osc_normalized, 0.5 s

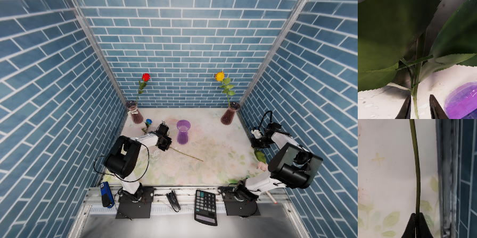R 284 -495 84, 22 -7 -97, -9 -99 5, 4. L 319 128 18, 20 -34 -92, 81 -48 35, 25. Camera -57 61 803, 64 -1 -77, -1 -100 1

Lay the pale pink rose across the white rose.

[-0.108, 0.335, 0.195, 0.100, -0.449, -0.185, 0.97, -0.047, 0.058, 0.315, 0.060, -0.014, -0.013, 0.44]
